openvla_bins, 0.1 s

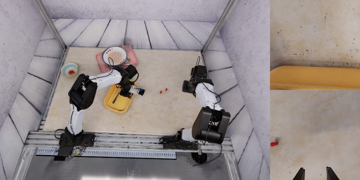R 336 -9 956, 8 9 99, 98 18 -9, 29. L -29 38 1014, 25 55 80, -34 82 -46, 21. Camera 951, 1 -48 -87

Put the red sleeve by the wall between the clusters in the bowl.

128 128 128 128 128 128 88 128 130 131 127 128 128 64
